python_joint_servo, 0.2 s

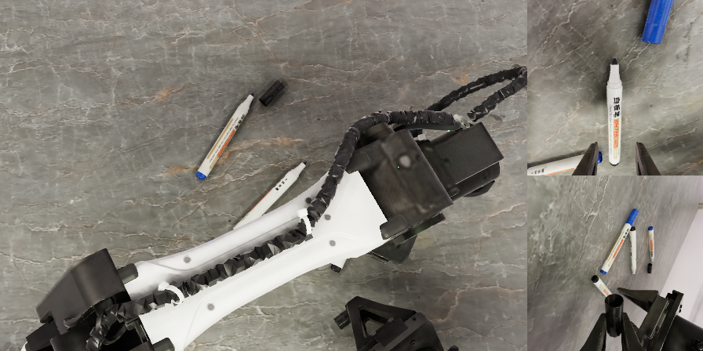R joints 53 48 25 -21 9 -83, 177 -104 102, 54 49 -68, 50 46 73, 14. L joints -57 142 132 -77 -1 -37, 275 -101 43, 2 -2 -100, -33 -94 1, 32. Camera 163 -5 751, 22 2 -98, 11 -99 0
right.servo_j([0.933, 0.830, 0.429, -0.359, 0.152, -1.455])
right.gripper.move(0.014)
left.servo_j([-0.989, 2.483, 2.302, -1.349, -0.015, -0.650])
left.gripper.move(0.032)

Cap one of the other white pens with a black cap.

right.gripper.move(0.000)
left.servo_j([-0.989, 2.485, 2.290, -1.347, -0.011, -0.649])
left.gripper.move(0.033)
